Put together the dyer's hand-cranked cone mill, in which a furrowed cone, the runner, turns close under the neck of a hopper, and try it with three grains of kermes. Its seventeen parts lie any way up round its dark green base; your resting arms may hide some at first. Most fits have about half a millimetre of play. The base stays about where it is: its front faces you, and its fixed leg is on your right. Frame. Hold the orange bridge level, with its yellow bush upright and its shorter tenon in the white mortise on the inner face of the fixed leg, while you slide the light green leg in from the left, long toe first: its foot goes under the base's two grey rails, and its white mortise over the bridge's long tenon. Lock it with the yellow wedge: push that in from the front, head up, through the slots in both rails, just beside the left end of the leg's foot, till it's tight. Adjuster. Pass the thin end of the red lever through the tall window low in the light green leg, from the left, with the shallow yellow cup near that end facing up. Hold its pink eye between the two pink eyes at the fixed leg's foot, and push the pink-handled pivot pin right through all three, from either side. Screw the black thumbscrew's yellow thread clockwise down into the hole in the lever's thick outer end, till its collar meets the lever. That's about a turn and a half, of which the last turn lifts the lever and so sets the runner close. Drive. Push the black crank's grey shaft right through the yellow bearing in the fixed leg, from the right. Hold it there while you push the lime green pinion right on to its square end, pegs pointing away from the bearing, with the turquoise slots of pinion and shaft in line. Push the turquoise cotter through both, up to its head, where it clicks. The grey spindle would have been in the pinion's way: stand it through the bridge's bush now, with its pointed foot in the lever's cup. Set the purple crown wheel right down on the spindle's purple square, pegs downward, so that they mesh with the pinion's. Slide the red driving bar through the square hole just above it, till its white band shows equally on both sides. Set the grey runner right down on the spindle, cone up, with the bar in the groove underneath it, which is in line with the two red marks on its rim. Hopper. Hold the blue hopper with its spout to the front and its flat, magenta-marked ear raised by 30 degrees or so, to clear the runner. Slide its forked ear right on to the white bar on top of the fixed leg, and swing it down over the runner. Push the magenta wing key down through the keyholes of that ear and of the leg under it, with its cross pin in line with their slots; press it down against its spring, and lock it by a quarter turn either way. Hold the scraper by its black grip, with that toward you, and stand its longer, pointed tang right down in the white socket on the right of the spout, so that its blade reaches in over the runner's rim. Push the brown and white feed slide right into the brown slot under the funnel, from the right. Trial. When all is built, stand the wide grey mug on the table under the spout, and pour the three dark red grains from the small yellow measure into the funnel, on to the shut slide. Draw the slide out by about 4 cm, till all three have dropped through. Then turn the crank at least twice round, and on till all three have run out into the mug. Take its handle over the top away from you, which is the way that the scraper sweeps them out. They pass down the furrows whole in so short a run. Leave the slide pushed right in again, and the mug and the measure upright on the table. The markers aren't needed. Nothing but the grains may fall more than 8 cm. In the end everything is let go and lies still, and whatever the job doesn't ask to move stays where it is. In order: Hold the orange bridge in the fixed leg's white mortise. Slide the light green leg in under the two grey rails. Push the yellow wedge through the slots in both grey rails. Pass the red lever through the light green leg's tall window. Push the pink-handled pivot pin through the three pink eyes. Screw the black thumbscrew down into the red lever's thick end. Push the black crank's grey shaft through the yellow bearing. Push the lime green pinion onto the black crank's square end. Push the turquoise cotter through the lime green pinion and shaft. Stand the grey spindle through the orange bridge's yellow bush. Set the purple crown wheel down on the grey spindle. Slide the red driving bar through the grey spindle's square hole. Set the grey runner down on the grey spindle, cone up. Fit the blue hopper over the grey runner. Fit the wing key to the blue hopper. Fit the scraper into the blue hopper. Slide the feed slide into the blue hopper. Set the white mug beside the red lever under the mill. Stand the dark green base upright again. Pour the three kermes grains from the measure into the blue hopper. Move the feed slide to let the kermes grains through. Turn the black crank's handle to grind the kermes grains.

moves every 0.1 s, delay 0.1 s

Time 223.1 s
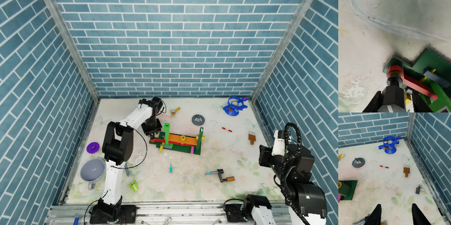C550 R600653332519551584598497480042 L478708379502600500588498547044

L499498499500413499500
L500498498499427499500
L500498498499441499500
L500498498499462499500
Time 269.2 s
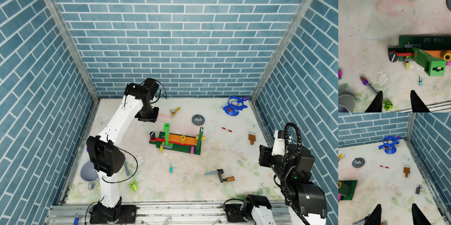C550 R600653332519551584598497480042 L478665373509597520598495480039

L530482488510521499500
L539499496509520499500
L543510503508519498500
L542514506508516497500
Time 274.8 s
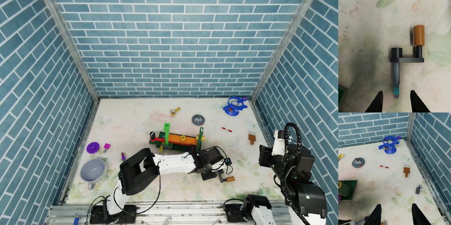C550 R600653332519551584598497480042 L554712327547587514516507402039

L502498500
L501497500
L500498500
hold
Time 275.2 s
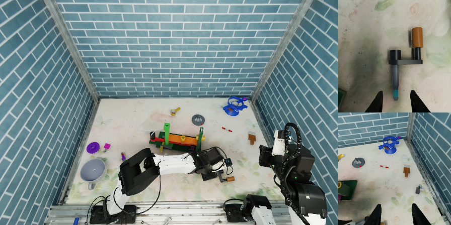C550 R600653332519551584598497480042 L555712327548586514515507401039

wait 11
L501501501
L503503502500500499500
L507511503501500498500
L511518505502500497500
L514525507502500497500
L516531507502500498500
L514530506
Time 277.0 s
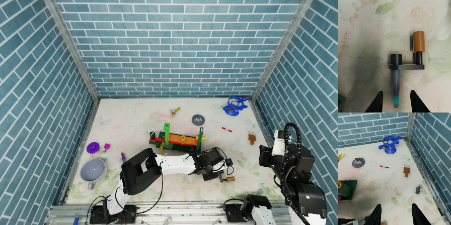C550 R600653332519551584598497480042 L557714328551585515516508402039

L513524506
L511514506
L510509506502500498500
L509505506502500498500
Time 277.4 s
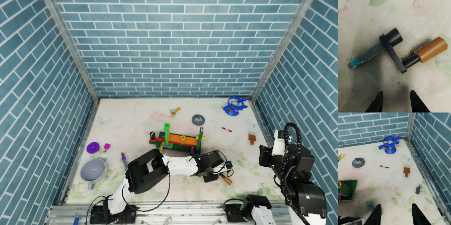C550 R600653332519551584598497480042 L559721328550585515515508401039

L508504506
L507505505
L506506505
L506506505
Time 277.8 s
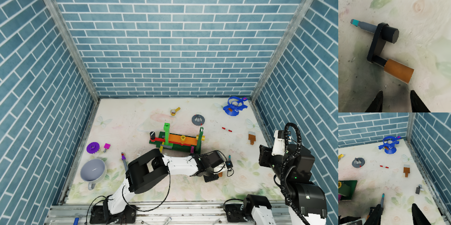C550 R600653332519551584598497480042 L560721328551584515515508402039

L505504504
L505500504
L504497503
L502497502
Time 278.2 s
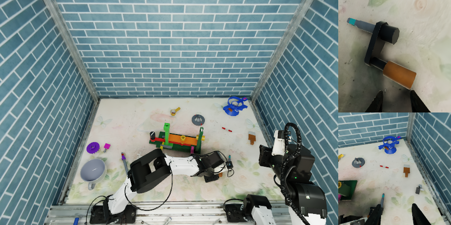C550 R600653332519551584598497480042 L560723329551585515515509401039

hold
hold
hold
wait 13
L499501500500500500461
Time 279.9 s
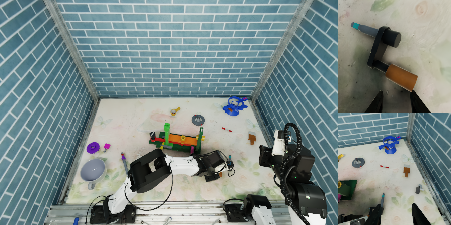C550 R600653332519551584598497480042 L561722329552584516515510402039

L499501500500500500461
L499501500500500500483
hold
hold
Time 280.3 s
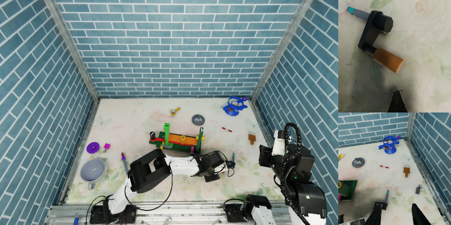C550 R600653332519551584598497480042 L561722329552584516515509402000

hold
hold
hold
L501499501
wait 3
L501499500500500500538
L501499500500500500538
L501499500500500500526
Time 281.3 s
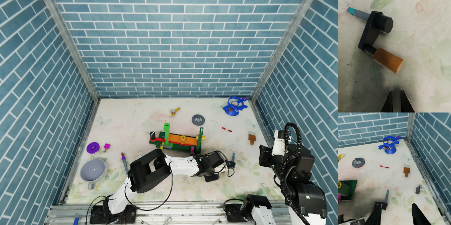C550 R600653332519551584598497480042 L561722329552584516515510402024

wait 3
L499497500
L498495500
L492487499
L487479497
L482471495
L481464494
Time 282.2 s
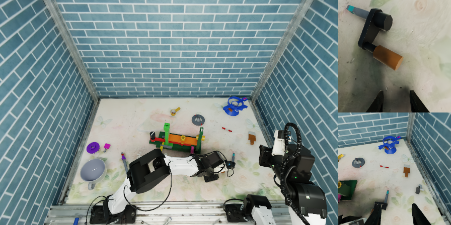C550 R600653332519551584598497480042 L560722329551584516515509402037

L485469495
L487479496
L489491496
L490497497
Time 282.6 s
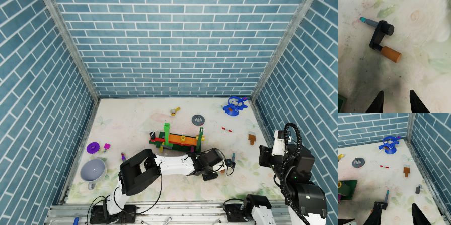C550 R600653332519551584598497480042 L557713328553583517515510402037

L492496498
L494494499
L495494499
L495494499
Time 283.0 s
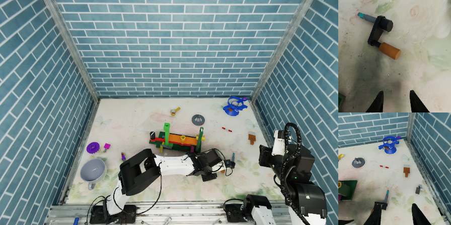C550 R600653332519551584598497480042 L556713327552584516515510402037

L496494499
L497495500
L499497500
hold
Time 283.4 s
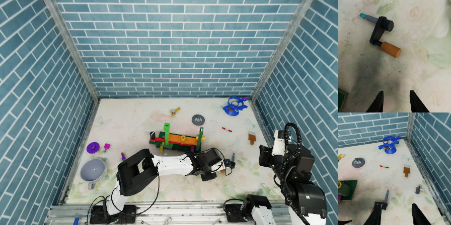C550 R600653332519551584598497480042 L555711327552584516515510402037

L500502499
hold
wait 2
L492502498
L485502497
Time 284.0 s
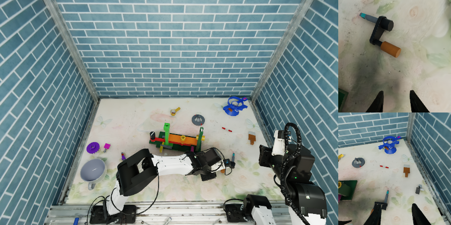C550 R600653332519551584598497480042 L554712327552584516515509402037

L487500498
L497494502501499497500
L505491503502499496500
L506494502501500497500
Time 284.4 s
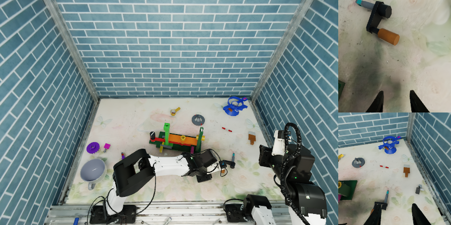C550 R600653332519551584598497480042 L549713326550586515515509401037

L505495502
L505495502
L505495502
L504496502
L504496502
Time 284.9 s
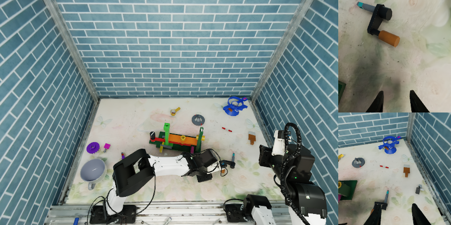C550 R600653332519551584598497480042 L550713326550585515515509401037

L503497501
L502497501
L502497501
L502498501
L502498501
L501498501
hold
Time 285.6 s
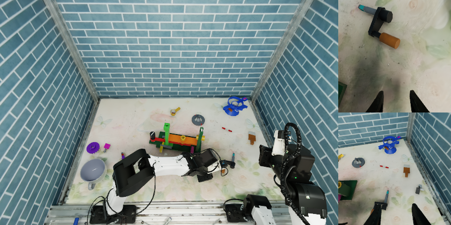C550 R600653332519551584598497480042 L550712326551584515515509402037

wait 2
R499509504497501502500 L496496502500499499500
R498518507494502504500 L492493504500497499500
R493535514489504508500 L478483509500494498500
R488549519484505510500 L464477512500491499500
R481562518481508510500 L445474514499488499500
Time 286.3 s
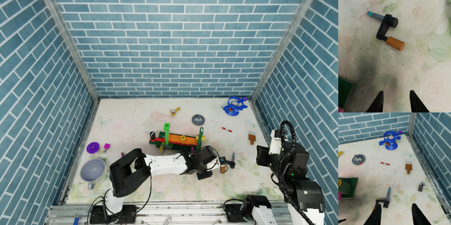C550 R598659334516558580598499481042 L549707329554582518518510402037

R478567516480512508500 L433474514498486500500
R477569507483514503500 L423480509497484501500
R479569501486517499500 L421485505497484502500
R485568494492517494500 L420490501496483502500
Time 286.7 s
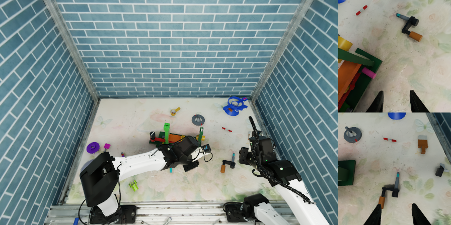C550 R588682338513577562598500479042 L530692335557577528532511406037

R491567491496516492500 L420493501496482502500
R500560488501515491500 L423489505496479501500
R505553487504513492500 L426485508496478500500
R506531492507510495500 L428481508497476499500
